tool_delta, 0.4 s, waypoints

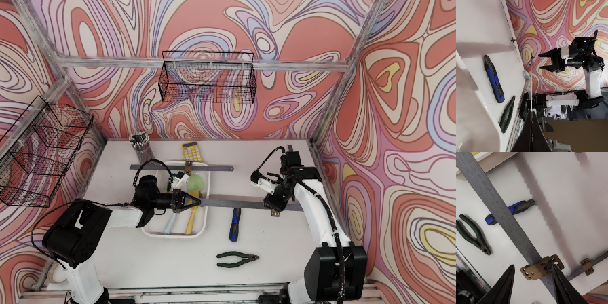R 174 735 391, -26 95 20, 52 -4 85, 51. L -92 757 392, 100 9 1, 9 -98 -19, 1. Camera 910, 2 76 64, 100 -3 0

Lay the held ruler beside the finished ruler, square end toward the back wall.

R508490524503510437501 L500500500500500500499
